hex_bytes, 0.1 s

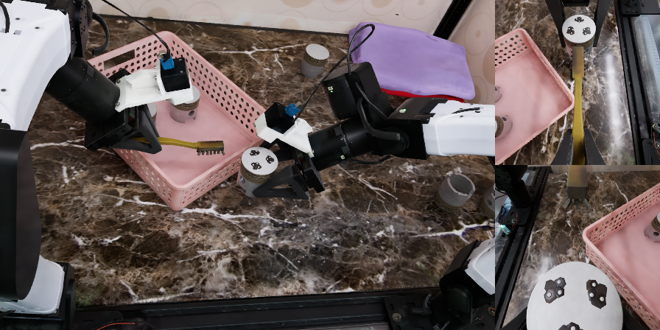R 129 574 467, -80 59 -12, -13 3 99, 55. L -35 505 446, 66 74 10, 15 -1 -99, 10. Camera 703, 15 76 64, 98 -19 0

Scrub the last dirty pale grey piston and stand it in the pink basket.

7F67FE8068007FC80FD7E800800800800800800FFF
